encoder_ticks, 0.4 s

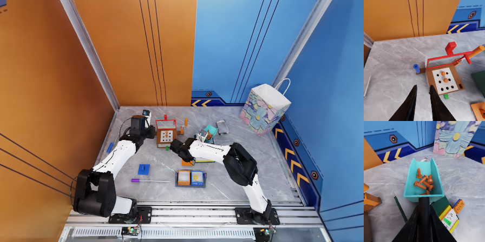R joints 55 125 92 -60 60 92, 354 -60 109, 70 -52 -50, -60 -80 0, 17. L joints -8 81 55 -12 1 0, 408 243 183, 77 -12 -62, -15 -99 0, 24. Camera -124 54 879, 64 1 -76, 1 -100 0
2672,3468,3099,1367,2726,3100,17,1952,2972,2669,1912,2058,2050,24

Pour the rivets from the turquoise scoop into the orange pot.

2673,3467,3098,1368,2731,3100,0,1952,2972,2669,1912,2058,2050,24
